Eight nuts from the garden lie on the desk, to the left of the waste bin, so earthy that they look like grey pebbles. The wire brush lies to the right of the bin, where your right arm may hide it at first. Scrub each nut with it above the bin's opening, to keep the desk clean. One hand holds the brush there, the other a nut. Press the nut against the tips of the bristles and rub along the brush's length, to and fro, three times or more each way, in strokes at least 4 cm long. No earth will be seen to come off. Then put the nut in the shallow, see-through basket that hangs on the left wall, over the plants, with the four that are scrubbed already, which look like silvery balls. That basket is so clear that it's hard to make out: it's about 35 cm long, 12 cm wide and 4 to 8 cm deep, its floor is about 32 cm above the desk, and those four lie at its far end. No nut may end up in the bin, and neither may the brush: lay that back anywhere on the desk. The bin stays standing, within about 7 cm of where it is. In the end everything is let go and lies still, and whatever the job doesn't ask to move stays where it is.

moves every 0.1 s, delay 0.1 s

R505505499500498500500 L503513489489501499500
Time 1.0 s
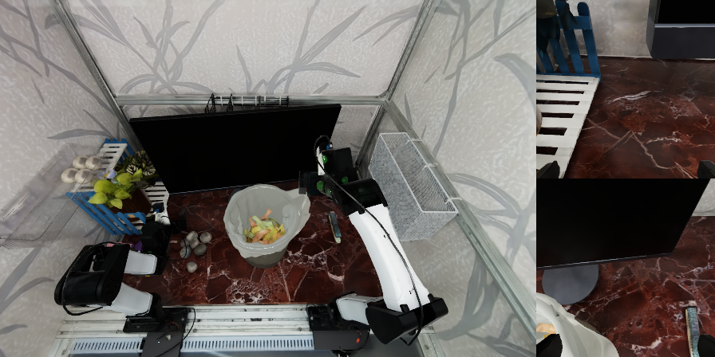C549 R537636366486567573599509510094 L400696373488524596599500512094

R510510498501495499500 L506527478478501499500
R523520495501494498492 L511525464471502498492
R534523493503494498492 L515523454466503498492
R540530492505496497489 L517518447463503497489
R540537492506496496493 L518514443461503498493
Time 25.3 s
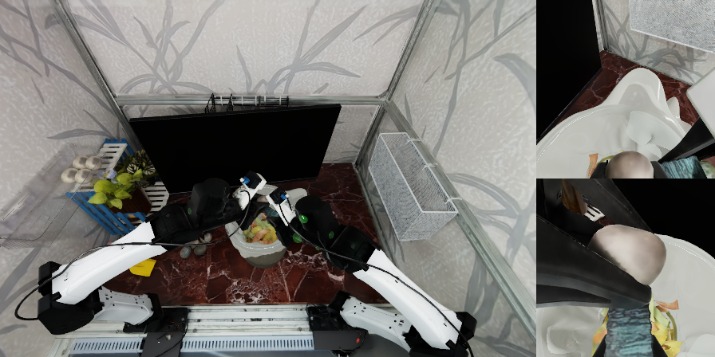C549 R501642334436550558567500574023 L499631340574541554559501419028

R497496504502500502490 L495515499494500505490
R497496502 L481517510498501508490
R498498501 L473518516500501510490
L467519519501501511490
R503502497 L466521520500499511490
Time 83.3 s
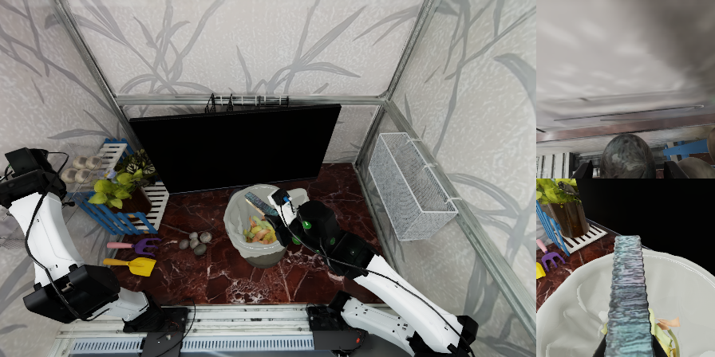C549 R500640335432539562567500574023 L334634333424564506509501600049

L499507497
L500505497
L500503497
L500502498
L500501498
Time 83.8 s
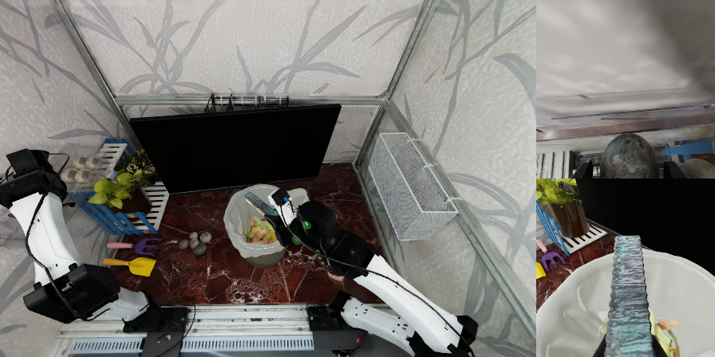C549 R500640335432539562567500574023 L334636332424565505508502600049

L500499498
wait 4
L505491496498499501500
L510482493497498503500
L524469497498505505500
L537462501500512505500
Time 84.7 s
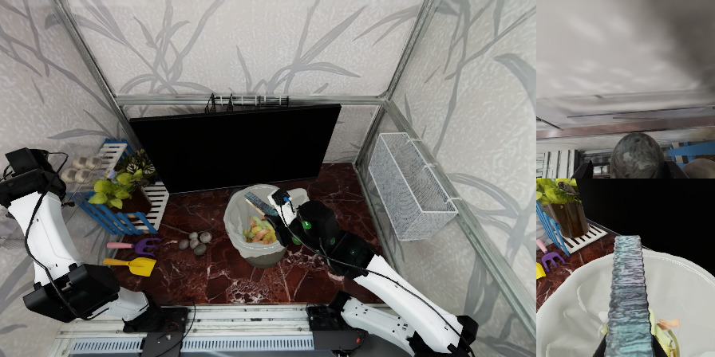C549 R500640335432539562567500574023 L335632331423563503507503600049

L557474505500525501500
L572484503500534498500
L580499501499541495500
L580512503496543493500
L576523508494544492505
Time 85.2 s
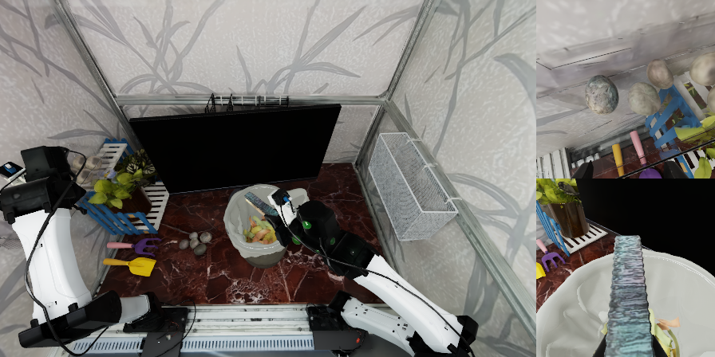C549 R500640335432539562567500574023 L358624333427562531539500592049

L574529514492545492505
L572534516492546493505
L571535516493547493500
L569538518494547494500
L569538521496547495500
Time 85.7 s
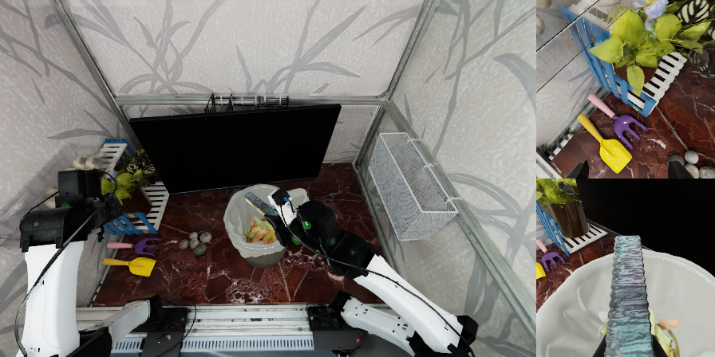C549 R500640335432539562567500574023 L385637336458572555581502559054

L567543525497548496500
L566545526498548497500
L562549527499548497505
L560550528500548498505
L557552529500547499500
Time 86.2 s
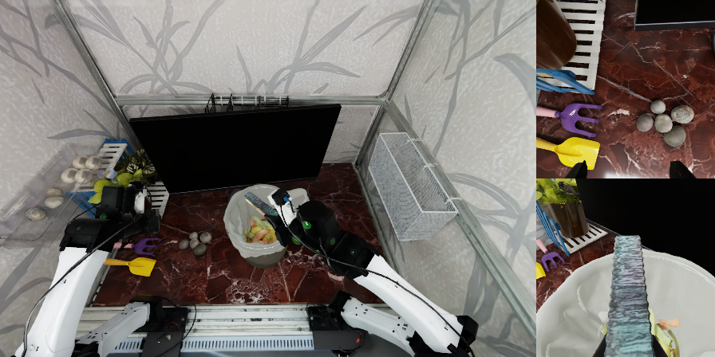C549 R500640335432539562567500574023 L406661341493582557600502509058

L557553529501547499500
L555555528500547500500
L553558526500547501500
L545555522500543501505
L538554517499540501505
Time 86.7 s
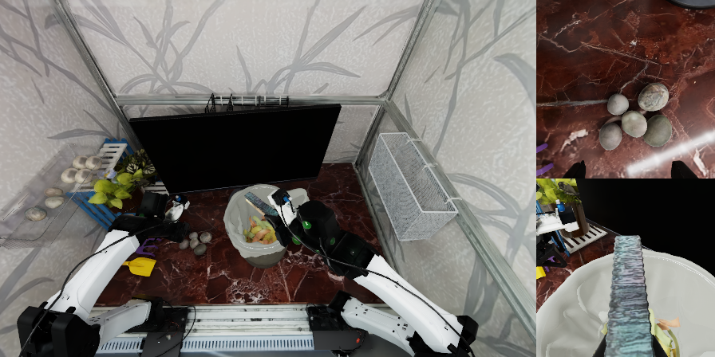C549 R500640335432539562567500574023 L422689348517589542591502459060

L527543510499531500500
L521535505499524499500
L516517503501517497500
L514506502502512496500
L513498502503509496500
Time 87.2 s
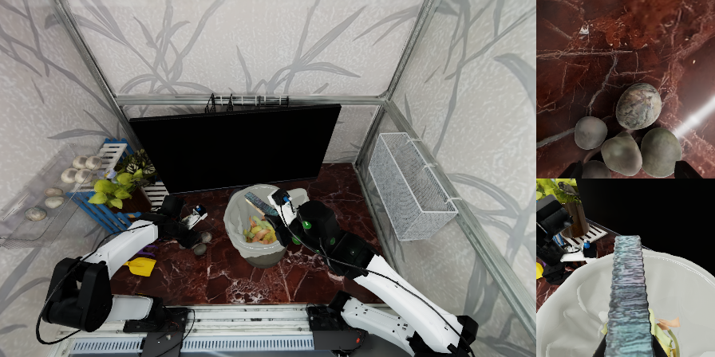C549 R500640335432539562567500574023 L427706350523593529577501436063

L512498501502507496500
L511498500502506496500
L511498499501505496500
L510499499501504496500
L507500498500503497500
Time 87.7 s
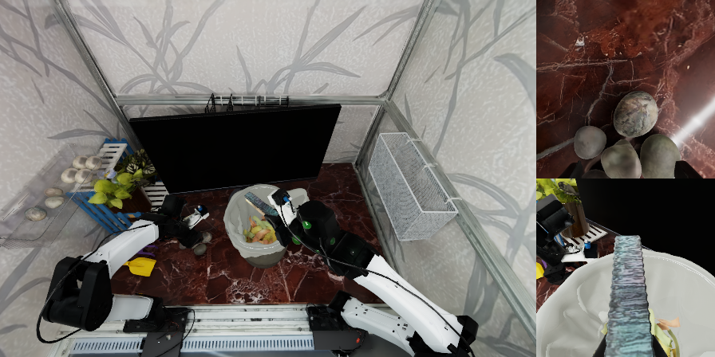C549 R500640335432539562567500574023 L430706351527592529573501432063

L504500498
hold
hold
hold
hold
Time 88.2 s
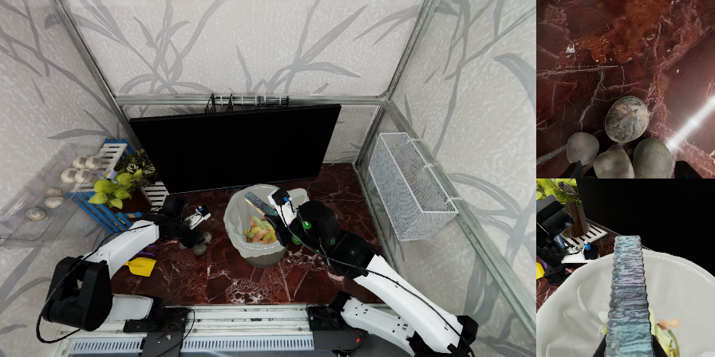C549 R500640335432539562567500574023 L431706350529591529572499431063

hold
L505508507499500502500
L510516513499501503500
L513529517498501504495
L512534521499500504495
L507529519502498503500
L503524516503497501500
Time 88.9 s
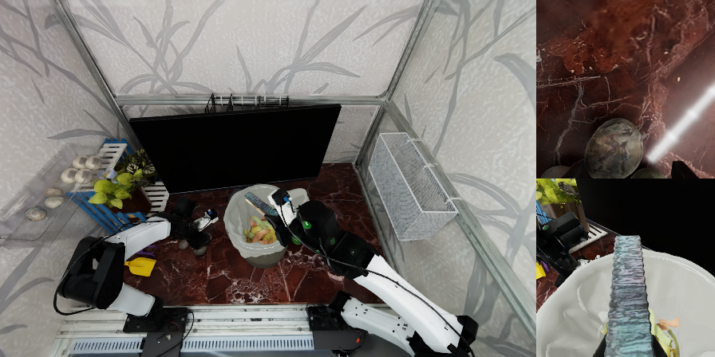C549 R500640335432539562567500574023 L435716352528594522568497427059

L499514510502497501500
L496510505501497501500
L496505505501497501500
L496503503500497501500
L496503503500497501500
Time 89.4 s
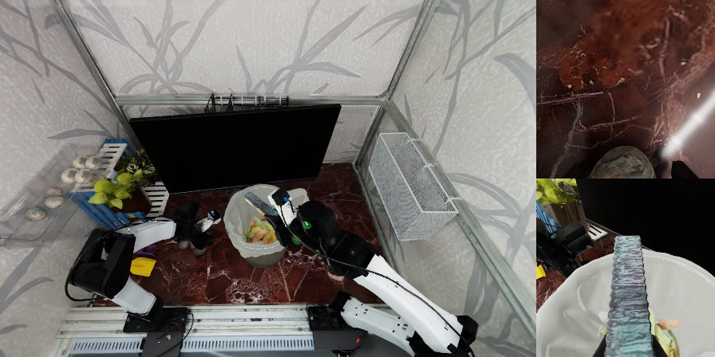C549 R500640335432539562567500574023 L436721354528593524568499427059

L496503502500497501500
L496503502499497501500
L495503501499497501500
L496503501499497502500
L497501501
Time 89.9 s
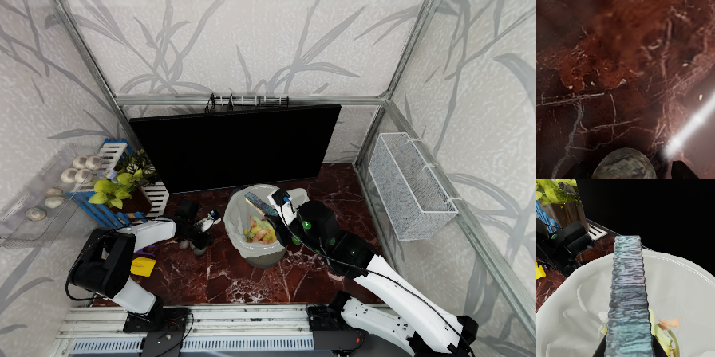C549 R500640335432539562567500574023 L436721355527593525569499427059

L498501501
hold
hold
hold
hold
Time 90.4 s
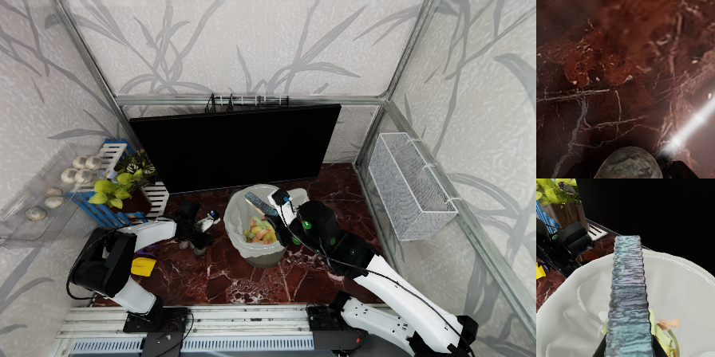C549 R500640335432539562567500574023 L435722355525593525570500429059

hold
L501499500500501499460
L500499500500501499460
L501499500500501499460
L501499500500501500460
L501499500500501500460
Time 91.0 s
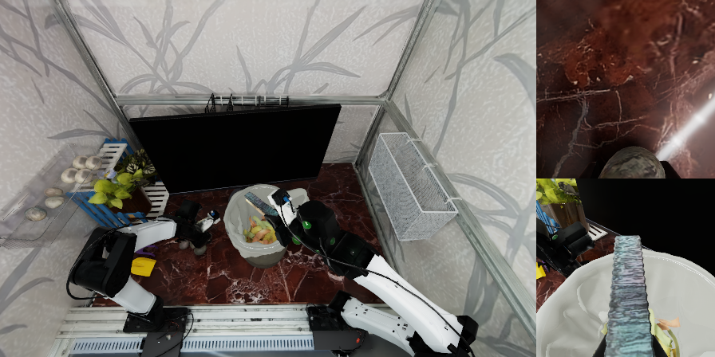C549 R500640335432539562567500574023 L435722355525593525570500429040

L501499500500501499460
L498488493499501498490
L496477486498502496490
L495454483501502494490
L496435483505502491490
L504420486508502489490
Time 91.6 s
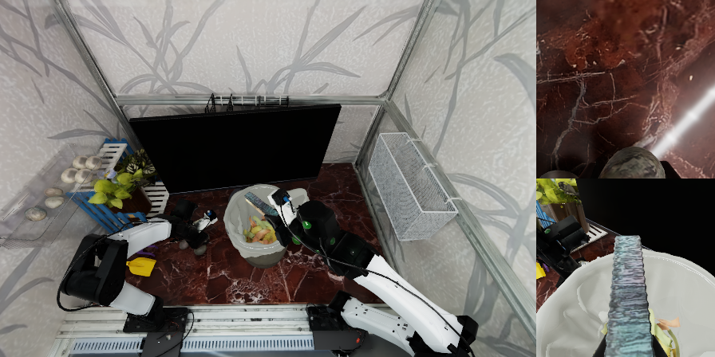C549 R500640335432539562567500574023 L434715352529593524570497429040

L510416487508503487490
L517416486507504487490
L519418486506504486490
L521418486506503486490
L523418487506502486490
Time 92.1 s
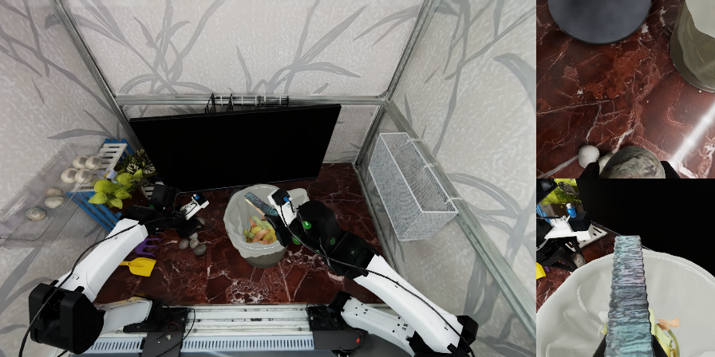C549 R500640335432539562567500574023 L438680351543582538568499426040

L528418488506502486490
L530418489507502485490
L535420490507501485490
L538423491507499485490
L547429492507499486490
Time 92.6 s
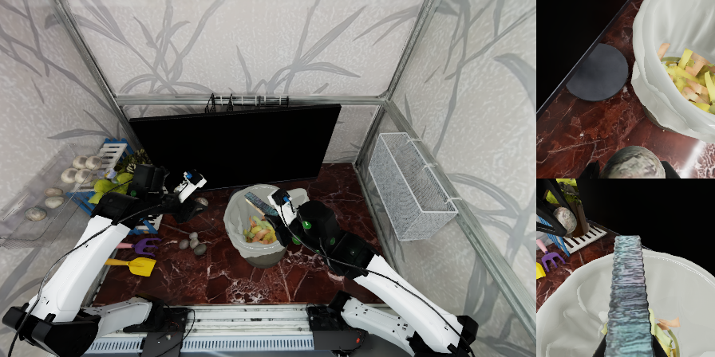C549 R500640335432539562567500574023 L450646349557568546564498423040

L551434495507497487490
L559444496507495488490
L565449498508494488490
L565458500508495487490
L562462504509495487490
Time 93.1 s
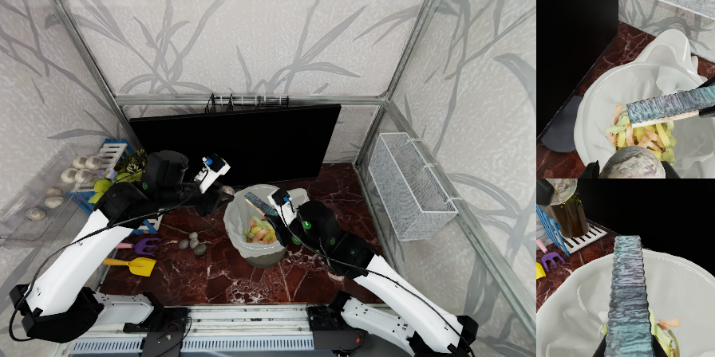C549 R500640335432539562567500574023 L476625343569556546557497418040

L547477509508495488490
L536488512508495490490
L521499513506496492490
L514508512504496495490
L509505510503497496490
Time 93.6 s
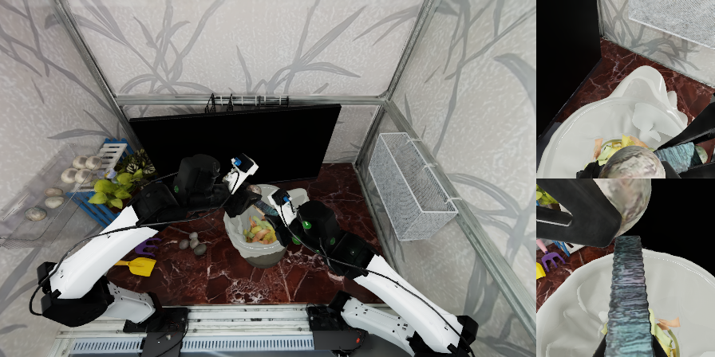C549 R500640335432539562567500574023 L492624343572550547557497418040

L506496507504497495490
L505488506504498494490
L504488505504498494490
L504489504504498495490
L504489504504498495490
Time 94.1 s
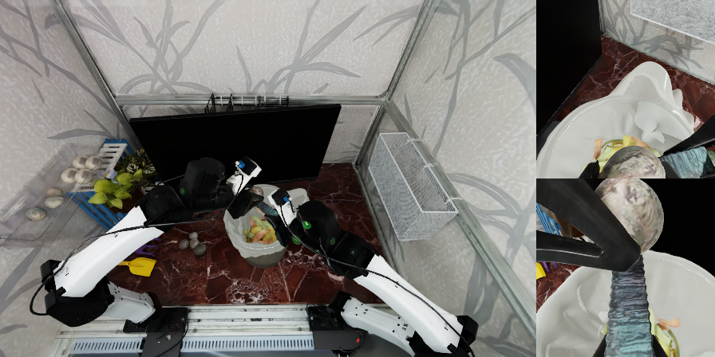C549 R500640335432539562567500574023 L493627344572550548557497418040

L503491503503498496490
L501493502502498497490
L500495501
L499497500
L499498499
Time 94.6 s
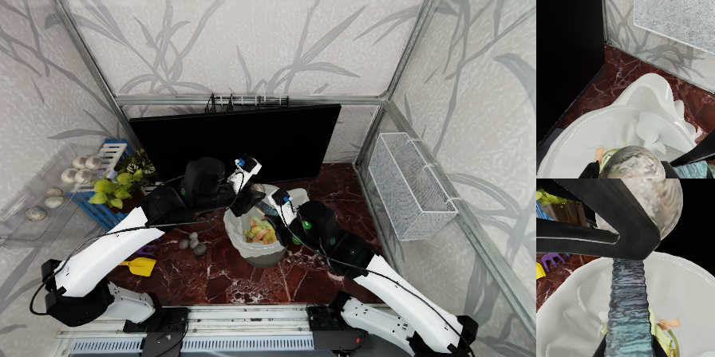C549 R500640335432539562567500574023 L494625346572547551559497419040

L499499498
L498499498
L498499498
L498499499
hold
hold
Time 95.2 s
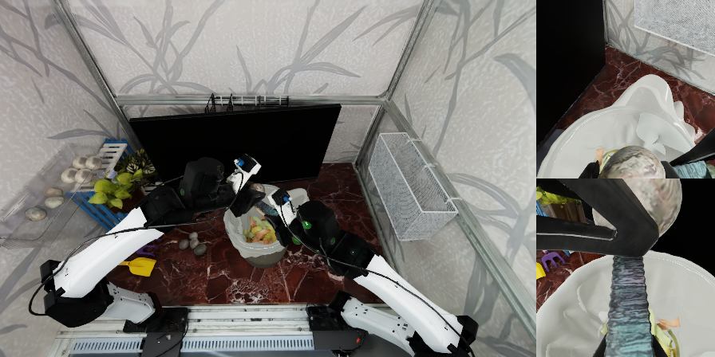C549 R500640335432539562567500574023 L494625345573546551559497419040

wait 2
L493507504
L486513508
L485516509
L488513510
L497511504503503498490
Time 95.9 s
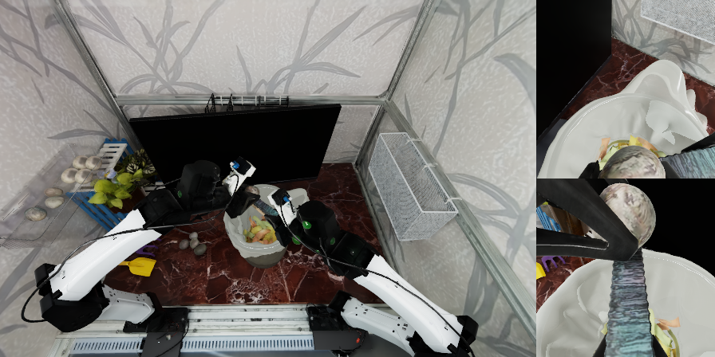C549 R500640335432539562567500574023 L489630347570549551561496421040

L503511499503504498490
L515513489502503499490
R500498501 L526514480
R499497501 L534512474
R499495501 L536510472
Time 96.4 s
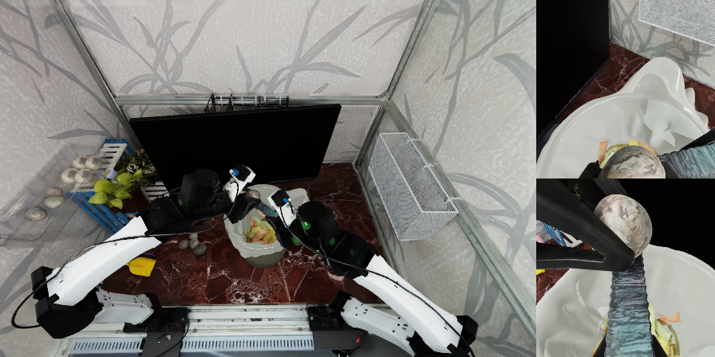C549 R500642335433542561567500574023 L492632344573544552559497419040

R498493501 L527508483
R498494501 L520507492497498502490
R498493501 L502509507497499503490
R499494501 L487513517497500503490
R499495501 L478515523497501503490
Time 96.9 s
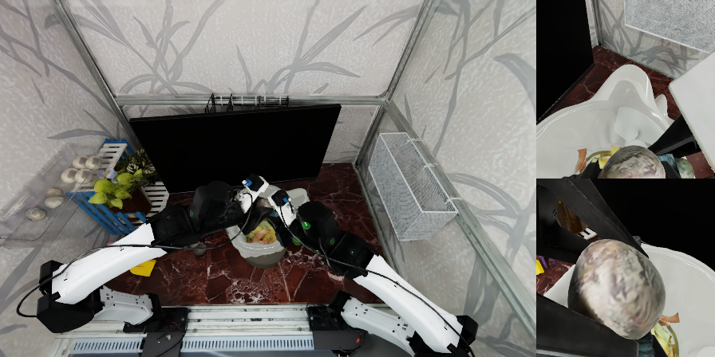C549 R500641335433541562568500574023 L499631338575543551558496418040

R499496500 L472516526498500504490
R499497499 L474518522498500506490
R500499498 L477519519498501507490
R501500498 L483518514498502507490
R502501498 L486516511497502507490
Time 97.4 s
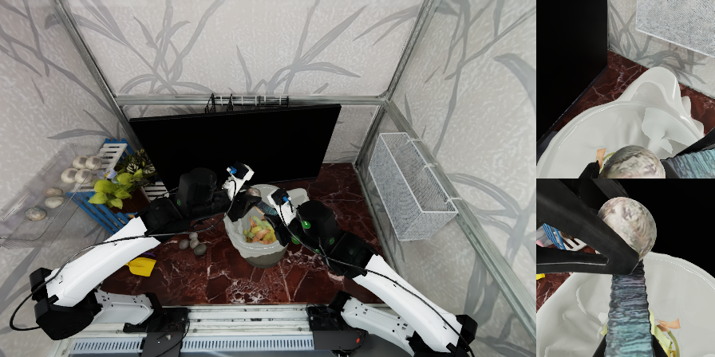C549 R500640336432539562567500574023 L490631348575541552559495419040

R502501499 L502517496497502507490
R502501499 L516517483497502506490
R502501499 L524517477497500506490
L530516473497501505490
L528515477496500505490
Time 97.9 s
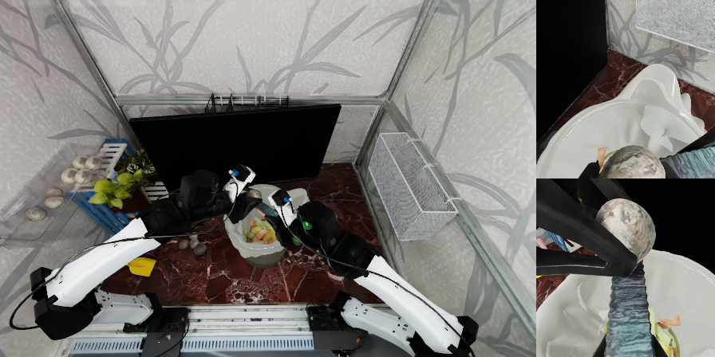C549 R500640335432540561567500574023 L494631342575541552558498419040

R499499502 L526515483496499505490
R498497502 L520512489496499504490
R498497502 L515510492495499504490
R498496502 L498512505495500504490
R498497502 L485516516496501504490
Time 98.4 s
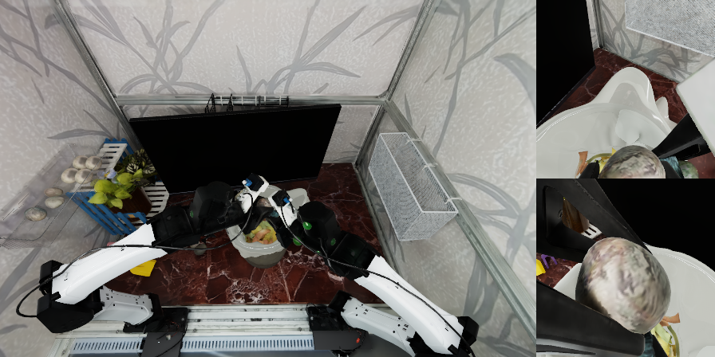C549 R501641335432540561567500574023 L500631338574542553559498419040

R498498501 L476517522496501504490
R499498500 L471518524497501505490
R501498499 L474517521497501506490
R502499499 L478518516497503506490
R502500498 L483516512498503506490
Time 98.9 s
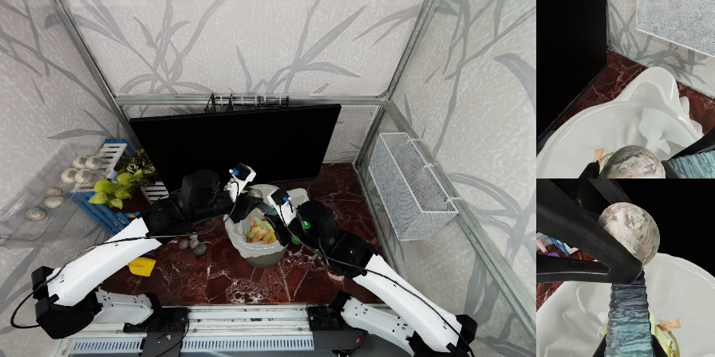C549 R500640336432539562567500574023 L492631346574541553560495420040

R501501498 L486514508498503506490
R501501499 L503514494498502506490
R502501499 L517515482498502506490
L525515476498501506490
L530514473497501505490
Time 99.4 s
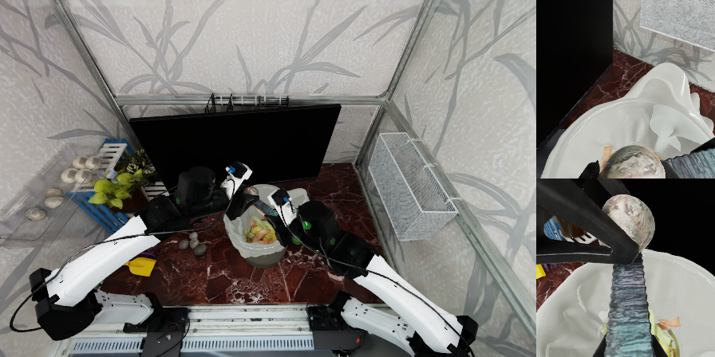C549 R500640335432539562567500574023 L491631347574542553559497420040

R499500502 L528514477496500504490
R498499502 L526514482495499504490
R497498502 L520511489495499504490
R497497502 L515509492495500504490
R498498503 L498513505495500504490
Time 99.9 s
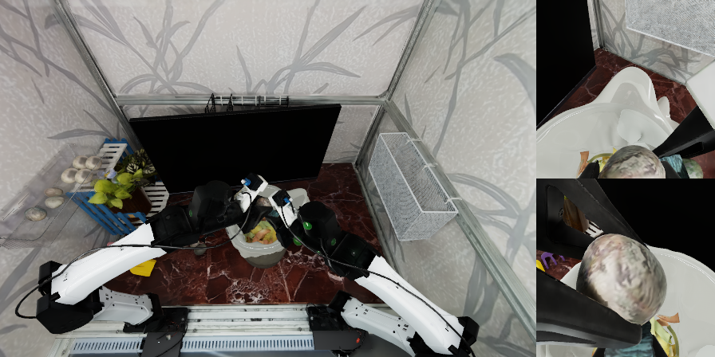C549 R501641335432540562568500574023 L500631338574541553559498419040

R499499502 L484517515496501504490
L477519520496501504490
L472519523497501505490
R501499498 L474518521497501506490
R502500497 L477518518498502507490
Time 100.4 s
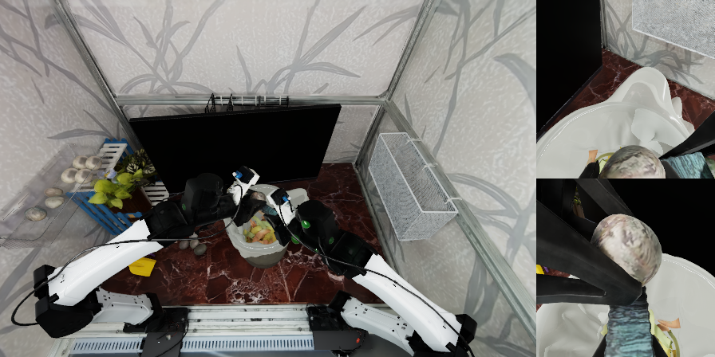C549 R499640336432539562567500574023 L494631344575541553559495420040

R502501498 L483516512497503507490
R502502498 L487514508497503507490
R502502498 L503515494497502506490
R502502499 L516515483498502506490
R502502499 L524514477498500506490
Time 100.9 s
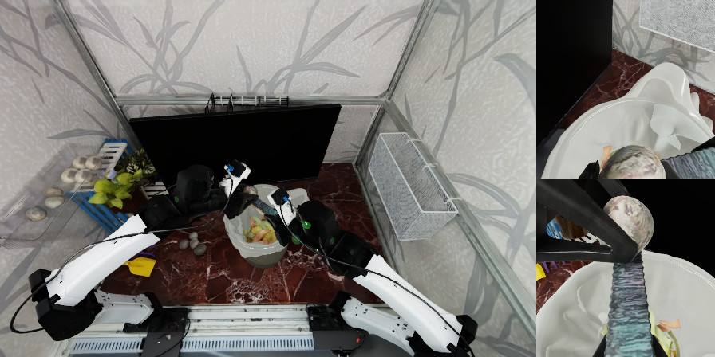C549 R500640335432539562567501574023 L489632348574542552559496420040

L529514473497501505490
R498500502 L528513476496501504490
R497499503 L526513482495500504490
R497498503 L520511488495499504490
R497498503 L516510492495500504490
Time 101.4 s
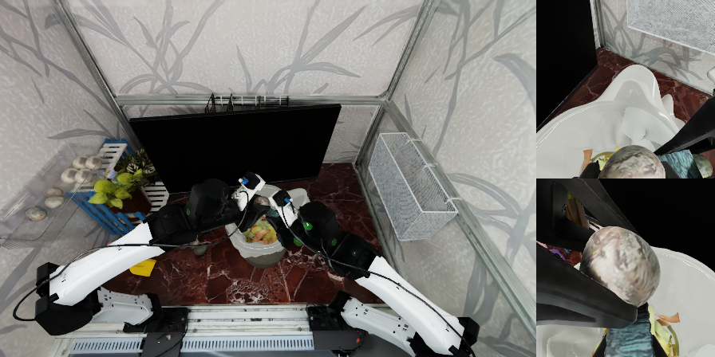C549 R501641335432540561567500574023 L498631339574542553559498419040

R497499502 L499513504496500504490
R498499501 L485517515496501504490
L477518521496501504490
L472519524497501505490
R502500499 L474518521497501506490
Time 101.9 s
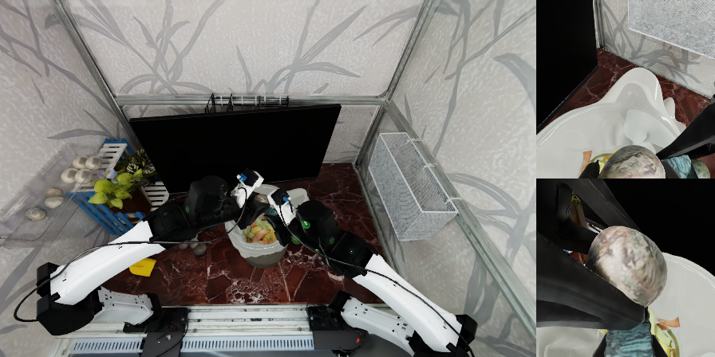C549 R500640336432539562568500574023 L496631342575541552559495420040

R502501498 L477518517497503506490
R502502498 L483516512497503506490
R502502497 L487514508498503506490
R502503498 L495498502498503506490
R501503499 L500484499498502506490
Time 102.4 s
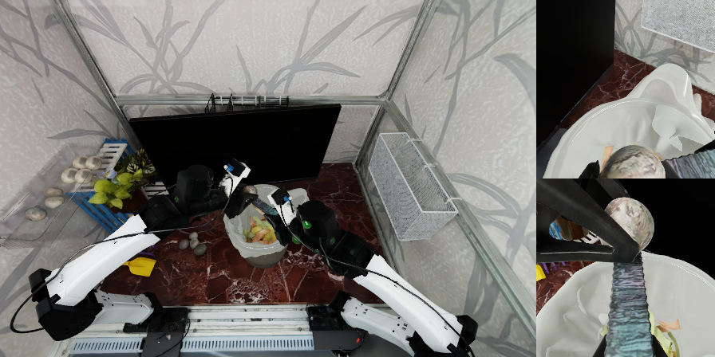C549 R500639336432538562567501574023 L488631349574542552559495420040

R501503500 L497469494498501505490
R500506501 L493462490499501504490
R500508501498500497490 L491480492498501505490
R500508501498500497490 L495498495497501506490
R500507501498500497490 L500515499496501507490
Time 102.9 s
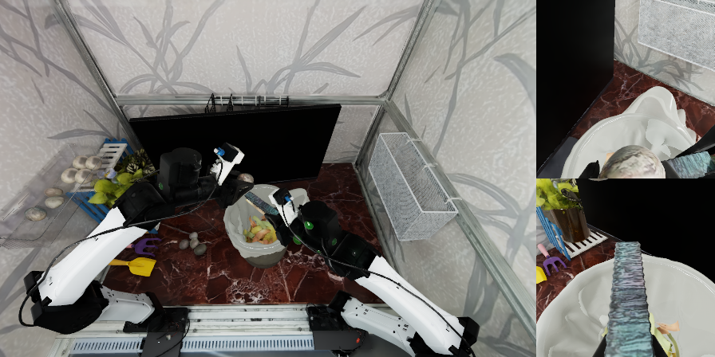C549 R500638335431537562567501574023 L486616347575540553559496419040

R500506500 L502517501496501507490
R501504499 L502512502498501505490
R501503499 L503509502499501504490
L502505501
hold
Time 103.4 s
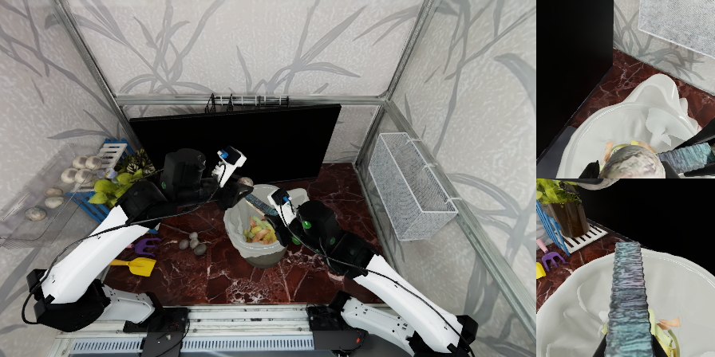C549 R500640335432540562567501574023 L486620347573546551559496419040

L501497500
L501496500
L501497500
hold
hold
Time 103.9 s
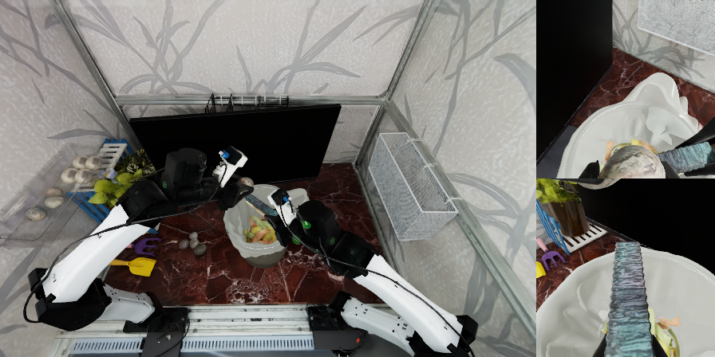C549 R500640335432540562567501574023 L486620347573546551558497419040

L479502503499488501490
L458502505498477502490
L430502501498465502490
L411500495498457501490
R500497500501500502490 L401499492499453501490
R499495501503500503490 L400500492498452501490
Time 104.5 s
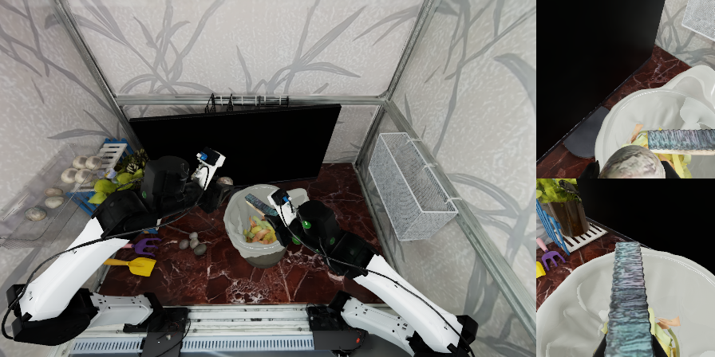C549 R500640335432540562567500574023 L468618346554547570580499440040

R499494501504500504490 L403506494497452502490
R498495501505500505490 L405511493496452503490
R498499502504500505490 L406510491496453503490
R498502502504500504490 L404505488497453502490
R498503503504500504490 L404501485498453500490
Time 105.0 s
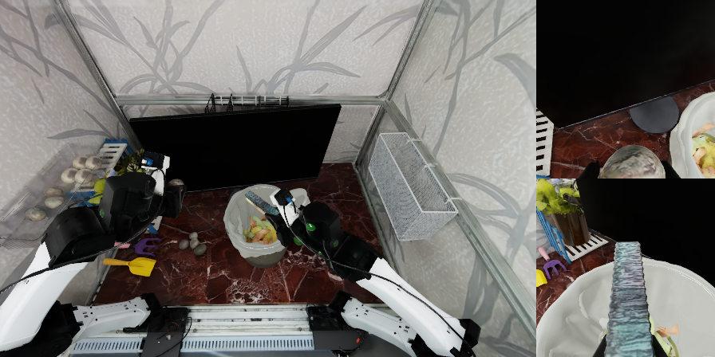C549 R500637335430534563567500574023 L436617343510548587599500489040

R498502502504500504490 L407500482499454500490
R498504502503500504490 L411502480498456500490
R498505501502500503490 L415503480498457500490
R498505502 L417504479498458500490
R498505502 L420504479498459500490
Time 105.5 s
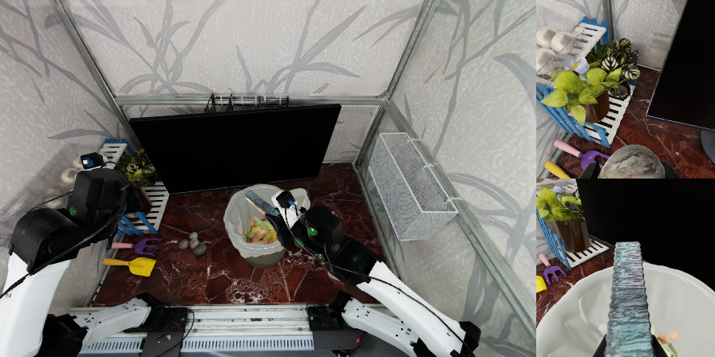C549 R500638335429529564567500574023 L401615339461549578590499545040

R498504502 L421504478498459499490
R498505502 L424504478498460499490
R498506501 L427505479499461498490
R498506501 L429507483498462497490
R499505501 L429510484499462496490
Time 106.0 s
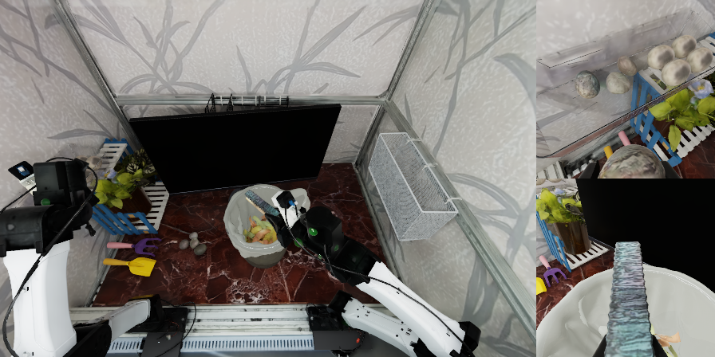C549 R500638335429528564567500574023 L368616328424550541548500588040

R500502501 L430511483501462496490
L437516484502465496490
L445518484504468496490
L460522488504475496490
L472527490504481496490
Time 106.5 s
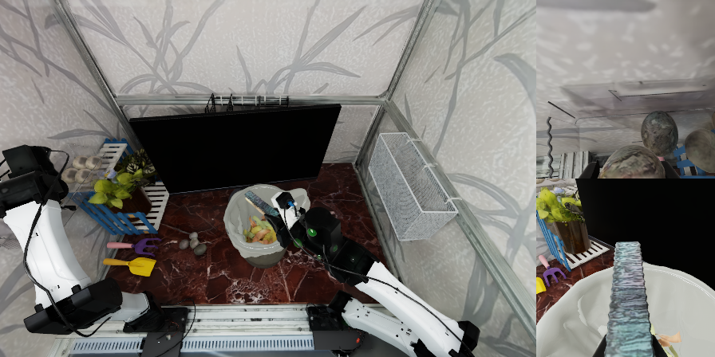C549 R500639335429528564567500574023 L340624324418558500503503600040

L483527492503486496490
L487528491502488496490
L492520493501492497490
L495514495500495498490
L498509496500496498514
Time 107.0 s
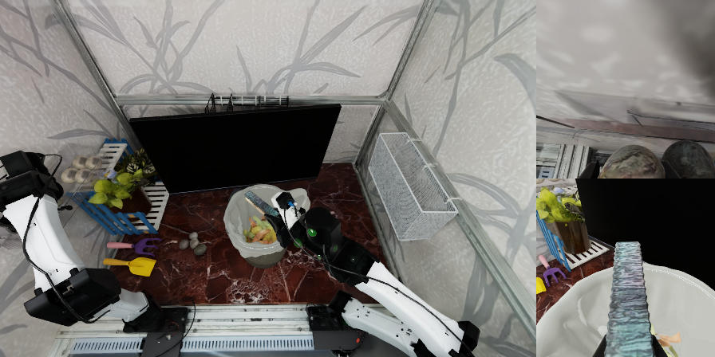C549 R500639335429528564567500574023 L334632321422561490489502599040

L499507496500497499511
L499507496500497499510
L499507496500497498500
L499507495499497498500
L500505496
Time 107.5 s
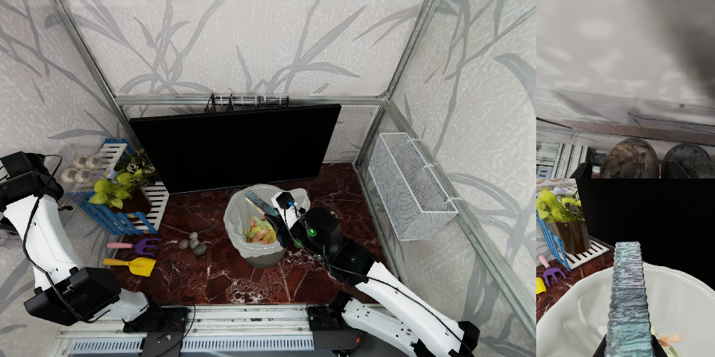C549 R500639335429528564567500574023 L334632321422562490487501599050

L501505498
L501504498
L502503498
L501502498
L501502498
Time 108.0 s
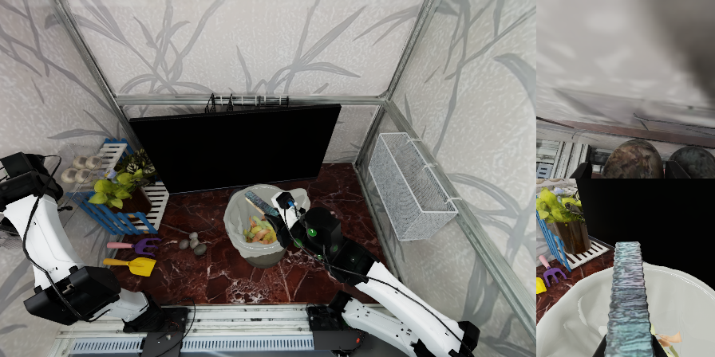C549 R500639335429528564567500574023 L333633321423562488486501599050

L501501499
L501501499
L501501499
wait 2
L504490500499503503500
L509479500497506504500
L522467504498511508500
